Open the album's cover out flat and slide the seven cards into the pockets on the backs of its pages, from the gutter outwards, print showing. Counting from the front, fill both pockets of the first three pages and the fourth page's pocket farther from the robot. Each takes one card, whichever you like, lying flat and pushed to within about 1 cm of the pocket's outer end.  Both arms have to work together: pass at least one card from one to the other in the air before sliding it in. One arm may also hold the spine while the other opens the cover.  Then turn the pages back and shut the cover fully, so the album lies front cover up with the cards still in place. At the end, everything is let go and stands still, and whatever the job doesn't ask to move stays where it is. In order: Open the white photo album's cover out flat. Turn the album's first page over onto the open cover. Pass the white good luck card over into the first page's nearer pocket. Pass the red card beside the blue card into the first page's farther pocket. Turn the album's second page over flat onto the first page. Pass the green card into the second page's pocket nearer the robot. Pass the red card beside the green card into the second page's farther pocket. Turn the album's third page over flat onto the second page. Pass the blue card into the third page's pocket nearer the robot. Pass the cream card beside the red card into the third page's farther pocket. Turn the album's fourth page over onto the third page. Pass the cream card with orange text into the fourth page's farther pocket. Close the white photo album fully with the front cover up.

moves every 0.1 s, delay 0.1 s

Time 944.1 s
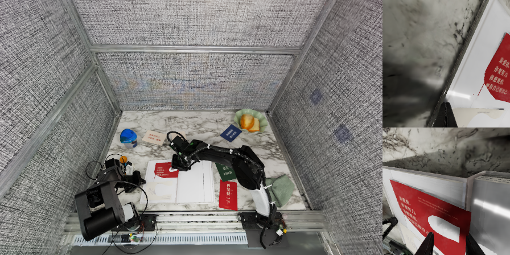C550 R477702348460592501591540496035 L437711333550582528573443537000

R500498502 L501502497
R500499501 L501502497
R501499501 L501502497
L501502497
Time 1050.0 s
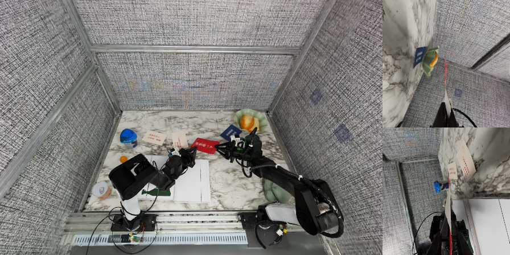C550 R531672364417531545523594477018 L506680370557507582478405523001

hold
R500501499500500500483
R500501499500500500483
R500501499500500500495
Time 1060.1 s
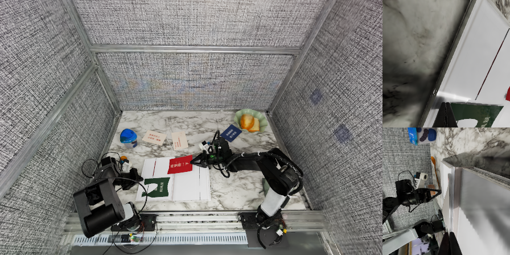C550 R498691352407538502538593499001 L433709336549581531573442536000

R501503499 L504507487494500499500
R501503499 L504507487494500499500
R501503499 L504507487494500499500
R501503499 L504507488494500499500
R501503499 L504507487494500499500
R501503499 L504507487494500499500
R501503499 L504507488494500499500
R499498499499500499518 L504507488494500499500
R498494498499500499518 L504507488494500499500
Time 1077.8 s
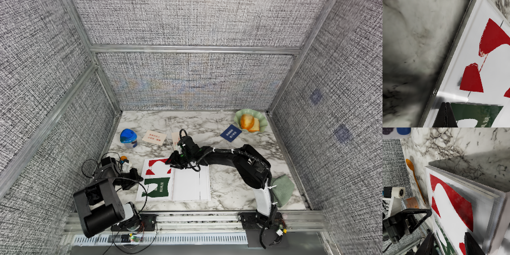C550 R467698352423564501564577496036 L433709336549581532573442537000

R494481498502498504500 L504507488494500499500
R493482500503498505500 L504507488494500499500
R492482501503498505500 L504507488494500499500
R492483502504499506500 L504507488494500499500
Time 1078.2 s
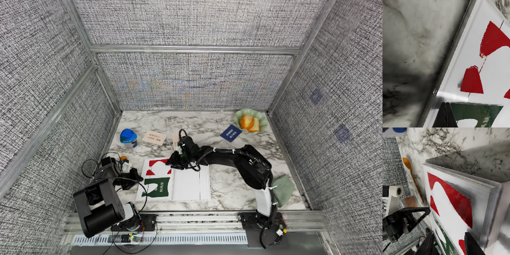C550 R468698351424565500565576495036 L433709336549581532573442537000

R492483503504499506500 L504507488494500499500
R493485504504499505500 L504507488494500499500
R494489504503499504500 L504507488494500499500
R496493503502499503500 L504507488494500499500
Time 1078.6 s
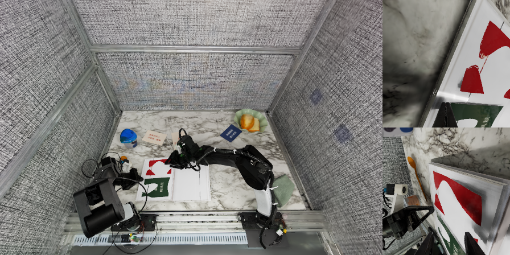C550 R467695351423563501563577497036 L433709336549581532573442537000

R497497502 L504507488494500499500
L504507488494500499500
L504507488494500499500
L504507488494500499500
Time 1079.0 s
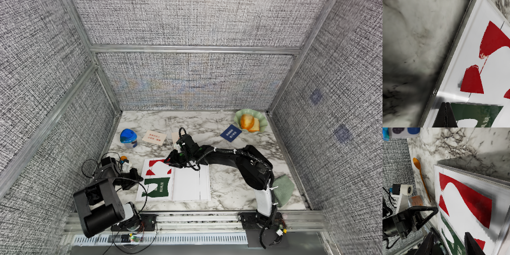C550 R466693352421562502562579498036 L433709336549581532573442537000

L504507488494500499500
L504507488494500499500
R501502500 L504507488494500499500
R501502500 L504507488494500499500
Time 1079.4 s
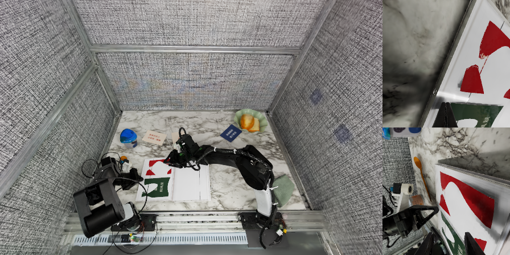C550 R466693352421561501561579499036 L433709336549581532573442537000

R501502500 L504507488494500499500
R501502500 L504507488494500499500
R501502500 L504507488494500499500
R507505500 L504507488494500499500
R513508500 L504507488494500499500
R515512499 L504507488494500499500
R517515498 L504507488494500499500
R513513500 L504507488494500499500
R510511500 L504507488494500499500
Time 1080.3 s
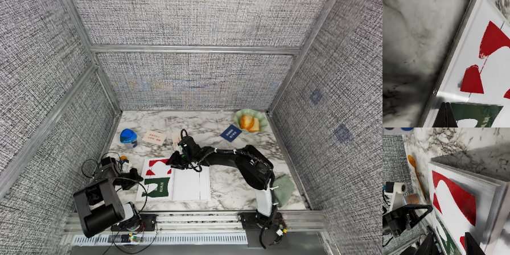C550 R469697351422562500562578498036 L433709336549581532573442537000

R506508500 L504507488494500499500
R505509499 L504507488494500499500
R504509499 L504507488494500499500
R502509499 L504507488494500499500
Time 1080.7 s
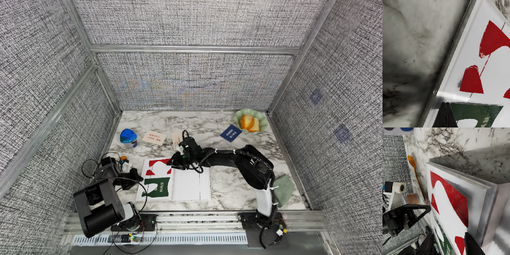C550 R469698351421561501561579500036 L433709336549581532573442537000

R499510499 L504507488494500499500
R497511499 L504507488494500499500
R494511500 L504507488494500499500
R493512501 L504507488494500499500
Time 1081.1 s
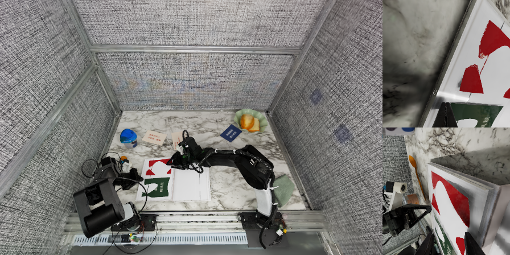C550 R469697352420560501560580500036 L433709336549581532573442537000

R492513501498502498500 L504507488494500499500
R492515499498502498500 L504507488494500499500
R493515499498502497500 L504507488494500499500
R494514499498502497500 L504507488494500499500
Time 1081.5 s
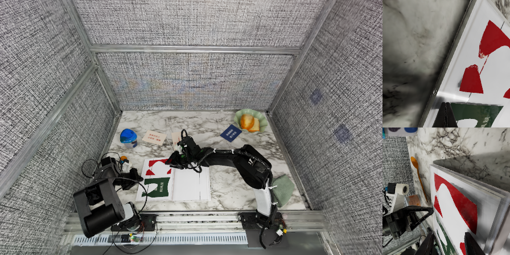C550 R467697352420560501560580501036 L433709336549581532573442537000

R496513500498502497500 L504507488494500499500
R499514499497502497500 L504507488494500499500
R500516499497502497500 L504507488494500499500
R501517498497502497500 L504507488494500499500
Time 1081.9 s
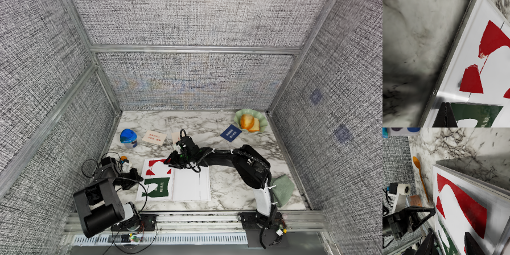C550 R465697352419559501559581502036 L433709336549581532573442537000

R501517498497502497500 L504507488494500499500
R501514498498502497500 L504507488494500499500
R501512498498501497500 L504507488494500499500
R503511498498501497500 L504507488494500499500
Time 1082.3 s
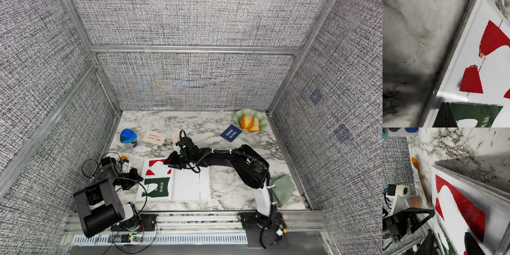C550 R465698353419559502559581500036 L433709336549581532573442537000

R504511498498501497500 L504507488494500499500
R504511498498501496500 L504507488494500499500
R505510498498501496500 L504507488494500499500
R505510498498500496500 L504507488494500499500
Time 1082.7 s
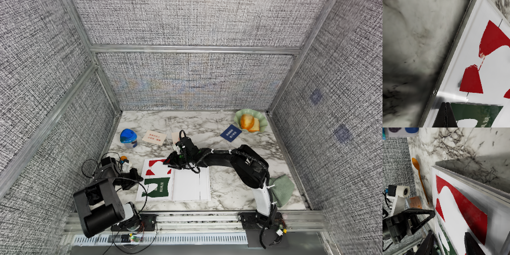C550 R464698353419559502559581500036 L433709336549581532573442537000

R505510498498500497500 L504507488494500499500
R504510498498500497500 L504507488494500499500
R504510498498500497500 L504507488494500499500
R504509498498500497500 L504507488494500499500
R504509498498500497500 L504507488494500499500
R504508498499500497500 L504507488494500499500
R504508498 L504507488494500499500
R504508498 L504507488494500499500
R504508498 L504507488494500499500
R504507498 L504507488494500499500
R504507498 L504507488494500499500
R504508498 L504507488494500499500
R504508498 L504507488494500499500
R504507498 L504507488494500499500
R504507498 L504507488494500499500
R502501498 L504507488494500499500
R501495498 L504507488494500499500
R501486498 L504507488494500499500
R500477498 L504507488494500499500
R511469495500500492494 L504507488494500499500
R522461492500500486494 L504507488494500499500
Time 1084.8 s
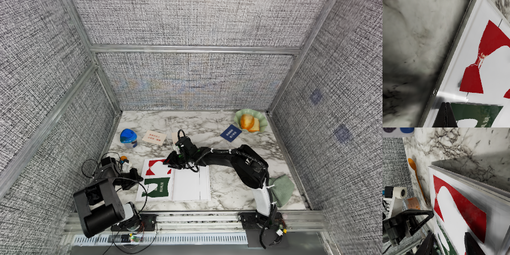C550 R465698352423564501564577497034 L433709336549581532573442537000

R534461489501499483491 L504507488494500499500
R542463487502499483494 L504507488494500499500
R535463490504498489500 L504507488494500499500
R532459493506498492494 L504507488494500499500
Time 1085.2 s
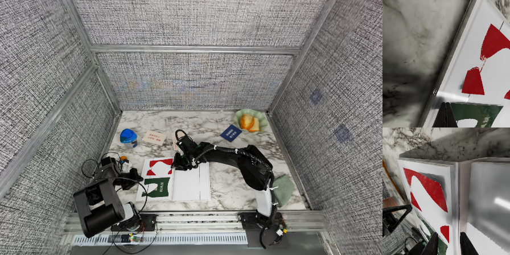C550 R477700347442582497582557493025 L433709336549581532573442537000

R530456496508498494494 L504507488494500499500
R527455498509498497500 L504507488494500499500
R528456498509498497494 L504507488494500499500
R530461497508498495495 L504507488494500499500
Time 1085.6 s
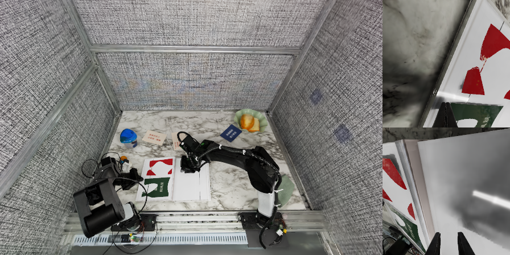C550 R490698343459591495591540494019 L433709336549581532573442537000

R529465497507498495500 L504507488494500499500
R531468497507498494494 L504507488494500499500
R533469496507499494494 L504507488494500499500
R531469497507499495500 L504507488494500499500
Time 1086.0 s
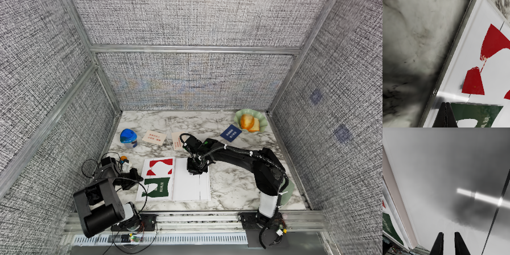C550 R503697338478597494598522496010 L433709336549581532573442537000

R532470498507499495500 L504507488494500499500
R533471498507500494500 L504507488494500499500
R531474499507500495500 L504507488494500499500
R533475498507500494490 L504507488494500499500
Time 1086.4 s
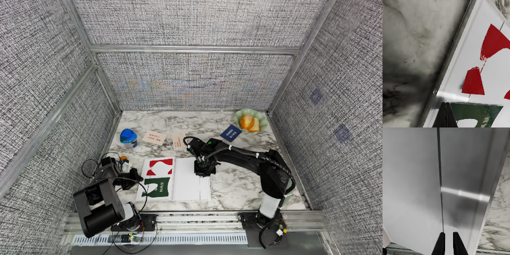C550 R514696335493600494600507498010 L433709336549581532573442537000

R533476498507500494490 L504507488494500499500
R531477499507500494500 L504507488494500499500
R518477503507501499500 L504507488494500499500
R505484507507501504500 L504507488494500499500
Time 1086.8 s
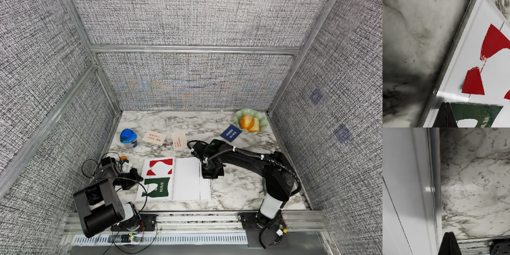C550 R527695331510599494600490500000 L433709336549581532573442537000

R496490509507501508500 L504507488494500499500
R493496509507501510500 L504507488494500499500
R489499511508501512500 L504507488494500499500
R485495514509501513500 L504507488494500499500
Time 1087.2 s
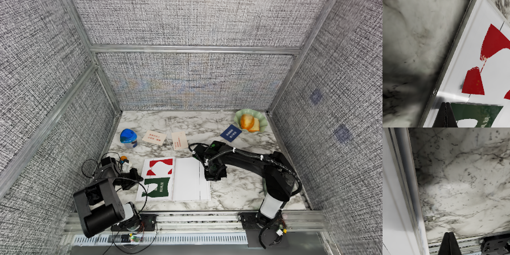C550 R531697330516598492599484500000 L433709336549581532573442537000

R482493516509501514500 L504507488494500499500
R480492517509502514500 L504507488494500499500
R481494515509502514500 L504507488494500499500
R482493514508502513500 L504507488494500499500
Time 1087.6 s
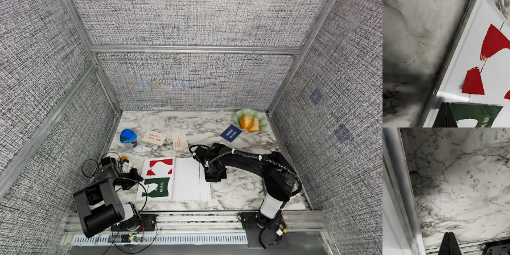C550 R531700330515599493599485500000 L433709336549581532573442537000

R480493514508502513500 L504507488494500499500
R478493515508502513500 L504507488494500499500
R478494514507502512500 L504507488494500499500
R479493513507502511500 L504507488494500499500
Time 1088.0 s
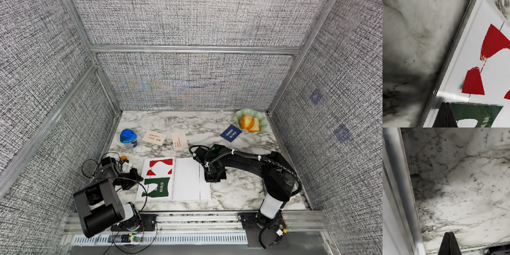C550 R530702330514599494599486500000 L433709336549581532573442537000

R481491512507502511500 L504507488494500499500
R482489513507502512500 L504507488494500499500
R482488512507502512500 L504507488494500499500
R483488512507502511500 L504507488494500499500
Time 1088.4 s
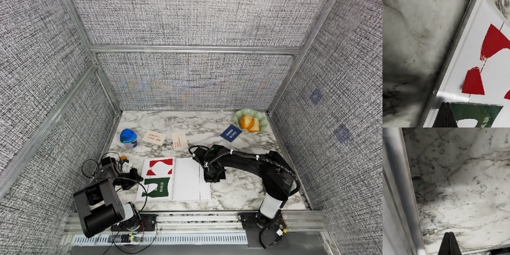C550 R530703331514599494599486500000 L433709336549581532573442537000

R483487512506502511500 L504507488494500499500
R484487511506502511500 L504507488494500499500
R486488508505502509500 L504507488494500499500
R489490505503501507500 L504507488494500499500
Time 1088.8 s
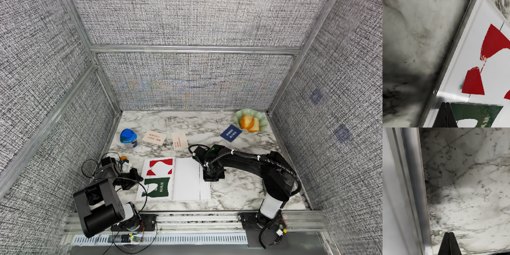C550 R528702332509600498600491499000 L433709336549581532573442537000

R493495503501501504500 L504507488494500499500
R496498502 L504507488494500499500
R497498501 L504507488494500499500
L504507488494500499500
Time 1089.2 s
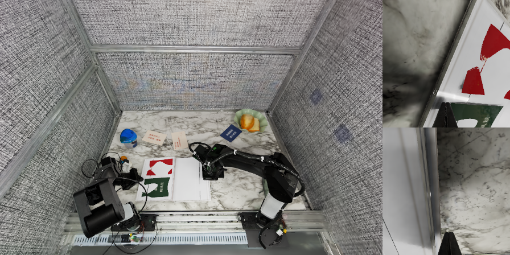C550 R526700333504600500600496498000 L433709336549581532573442537000

L504507488494500499500
L504507488494500499500
R502501499 L504507488494500499500
R502501499 L504507488494500499500
L504507488494500499500
R502501499 L504507488494500499500
R502501499 L504507488494500499500
L504507488494500499500
L504507488494500499500
R503486499 L504507488494500499500
R505471499 L504507488494500499500
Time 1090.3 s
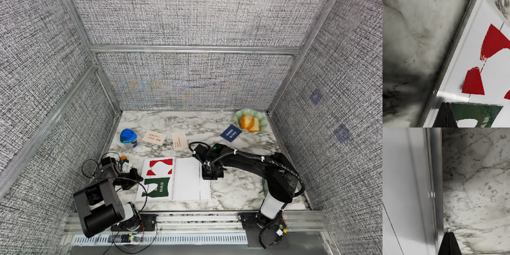C550 R525699333504600500600496498000 L433709336549581532573442537000

R497454502500500508514 L504507488494500499500
R490443504501499516509 L504507488494500499500
R479452506501499520514 L504507488494500499500
R468465506500498520506 L504507488494500499500
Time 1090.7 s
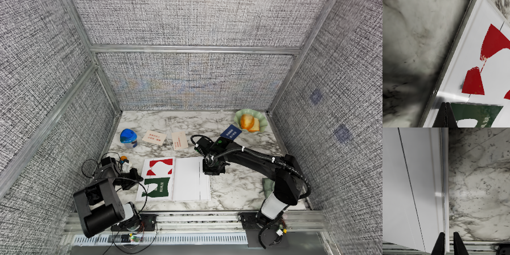C550 R523684336491600502600509496011 L433709336549581532573442537000

R467482505498497517505 L504507488494500499500
R462487507498497516509 L504507488494500499500
R456489512499497517509 L504507488494500499500
R452488515501498518505 L504507488494500499500
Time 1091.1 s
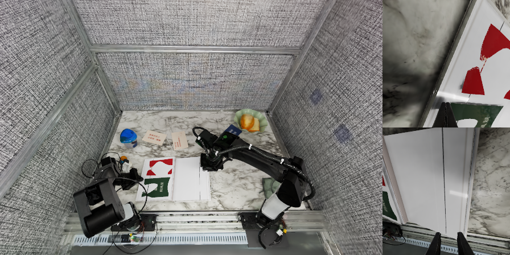C550 R515678336478598500598522497022 L433709336549581532573442537000

R449490516501498520509 L504507488494500499500
R447490516501499521509 L504507488494500499500
R448491517501499521505 L504507488494500499500
R445496518502499522500 L504507488494500499500
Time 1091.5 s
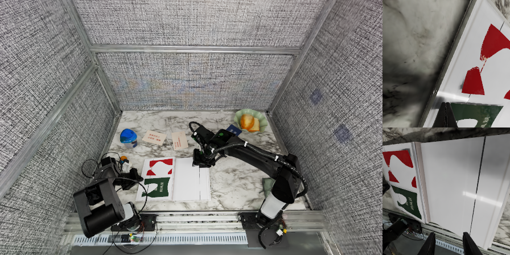C550 R503676340463593500593537497032 L433709336549581532573442537000

R444500519502499522500 L504507488494500499500
R445502518502499522500 L504507488494500499500
R444507517502499522500 L504507488494500499500
R444509515502498522500 L504507488494500499500
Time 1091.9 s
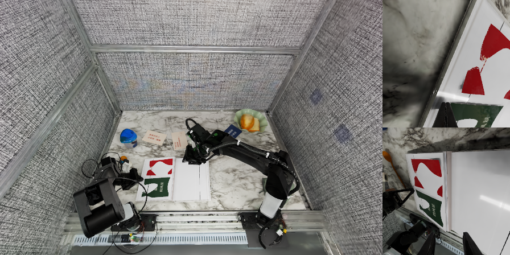C550 R489676346445584502583555496032 L433709336549581532573442537000

R445512514502498522500 L504507488494500499500
R444513514502498522500 L504507488494500499500
R443512514502498523500 L504507488494500499500
R444509514503498523500 L504507488494500499500
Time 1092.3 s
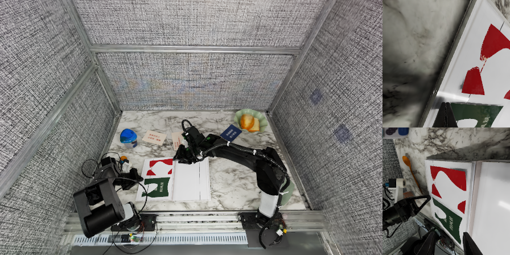C550 R478681350434575502575566495032 L433709336549581532573442537000

R464514509503497518500 L504507488494500499500
R483519504503497513500 L504507488494500499500
R497522501503498509500 L504507488494500499500
R501523501503498507500 L504507488494500499500
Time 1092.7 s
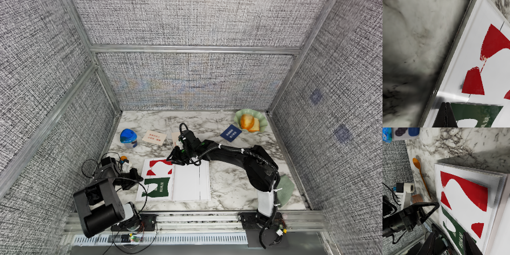C550 R470689351425566501566575496032 L433709336549581532573442537000

R499519503503498507500 L504507488494500499500
R498515505504498507500 L504507488494500499500
R496512506504498506500 L504507488494500499500
R496513504503498505500 L504507488494500499500
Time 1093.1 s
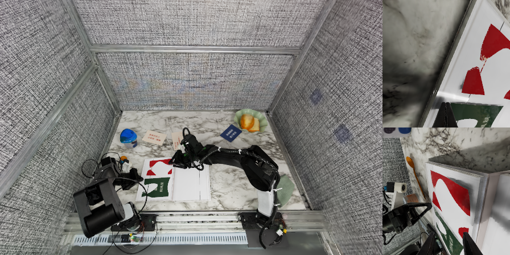C550 R472694351424565501565576496032 L433709336549581532573442537000

R496513503503498504500 L504507488494500499500
R497512502503498504500 L504507488494500499500
R497511502502498503500 L504507488494500499500
R497510502502498503500 L504507488494500499500
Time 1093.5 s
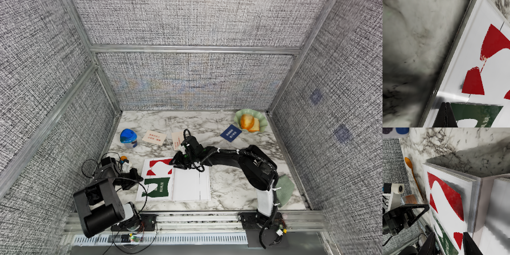C550 R472697351423564501564577496032 L433709336549581532573442537000

R494508502502498503500 L504507488494500499500
R492507502502498503500 L504507488494500499500
R491507501502498503500 L504507488494500499500
R489506501502498503500 L504507488494500499500
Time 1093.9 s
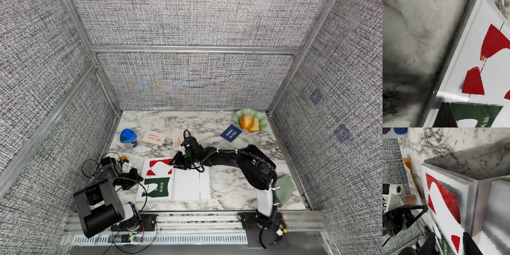C550 R472698352423564501564577496032 L433709336549581532573442537000

R487503502503498503500 L504507488494500499500
R486502503503499503500 L504507488494500499500
R487501504503499503500 L504507488494500499500
R488501502503499503500 L504507488494500499500
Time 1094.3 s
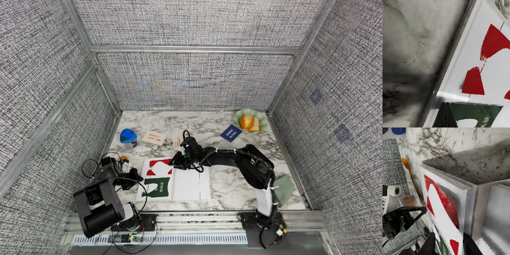C550 R471699352423564501564577496032 L433709336549581532573442537000

R486498502503499503500 L504507488494500499500
R484495502503499503500 L504507488494500499500
R483490502503499503500 L504507488494500499500
R483488501503498504500 L504507488494500499500
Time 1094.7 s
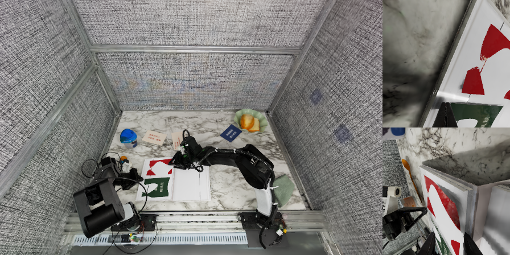C550 R471699352424564501564576495032 L433709336549581532573442537000

R481480502504498505500 L504507488494500499500
R480473501504498506500 L504507488494500499500
R480473501505498506500 L504507488494500499500
R480473501505497508500 L504507488494500499500
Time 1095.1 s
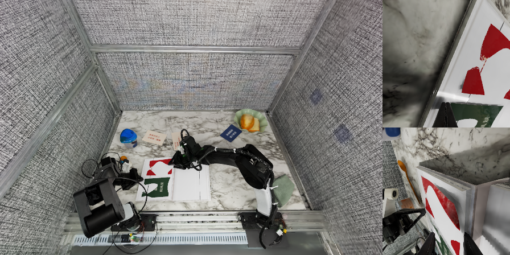C550 R471699352426568501567573493032 L433709336549581532573442537000

R480474502506497509500 L504507488494500499500
R480474502506496510500 L504507488494500499500
R480475502506496510500 L504507488494500499500
R480476502506496510500 L504507488494500499500
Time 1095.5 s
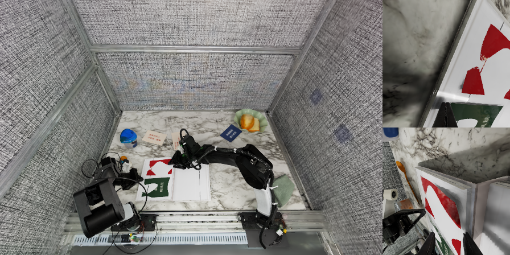C550 R471698352427568501568573492032 L433709336549581532573442537000

R484480501506497509500 L504507488494500499500
R493492500503498505500 L504507488494500499500
L504507488494500499500
R503503501 L504507488494500499500
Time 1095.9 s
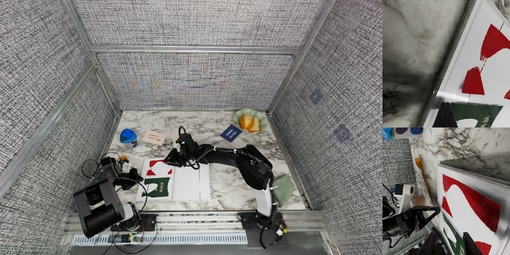C550 R465692353421561501561579499032 L433709336549581532573442537000

R504505500 L504507488494500499500
R505505500 L504507488494500499500
R505505500 L504507488494500499500
R504504500 L504507488494500499500
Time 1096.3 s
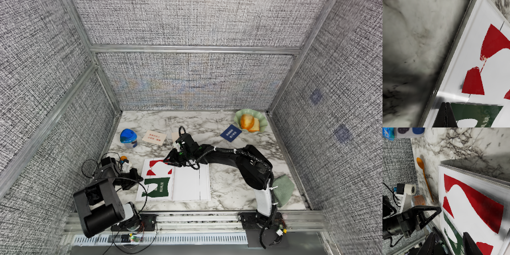C550 R465692353420561501561580499032 L433709336549581532573442537000

R502502500 L504507488494500499500
L504507488494500499500
L504507488494500499500
L504507488494500499500
R507503499 L504507488494500499500
R513506499 L504507488494500499500
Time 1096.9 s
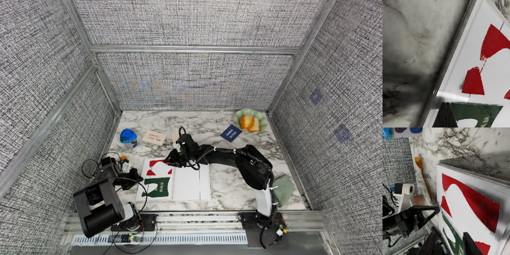C550 R466693352421561501561579499032 L433709336549581532573442537000

R516509499 L504507488494500499500
R514507503 L504507488494500499500
R509504505502500502500 L504507488494500499500
R505503504502500503500 L504507488494500499500
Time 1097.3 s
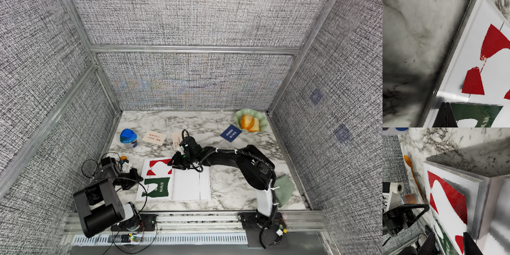C550 R471698351423564500564577497032 L433709336549581532573442537000

R502501503503500503500 L504507488494500499500
R501502503502500503500 L504507488494500499500
R501502503 L504507488494500499500
R501503503 L504507488494500499500
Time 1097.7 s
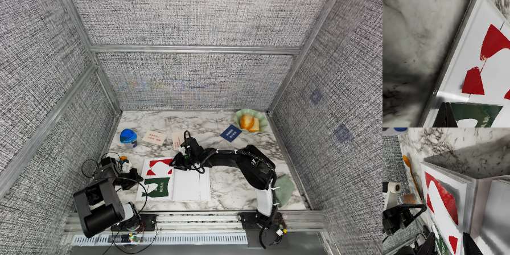C550 R472699351422562501562578498032 L433709336549581532573442537000

R501503503 L504507488494500499500
R500503503 L504507488494500499500
R499504503 L504507488494500499500
R497504503 L504507488494500499500
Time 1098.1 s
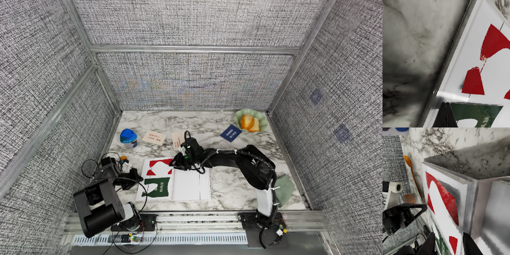C550 R472699351421562501562579499032 L433709336549581532573442537000

R495504503 L504507488494500500500
R493505503 L504507488494500499500
R491505504 L504507488494500499500
R490505505 L504507488494500499500
R491505506 L504507488494500499500
R492506505 L504507488494500499500
R493506504 L504507488494500499500
R493506504 L504507488494500499500
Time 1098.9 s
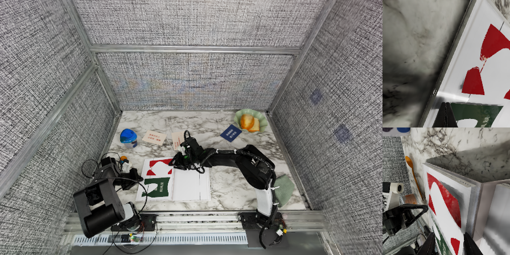C550 R471699352421561501561579499032 L433709336549581532573442537000

R494506503 L504507488494500499500
R495505502 L504507488494500499500
R495505502 L504507488494500499500
R495505502 L505507488494500499500
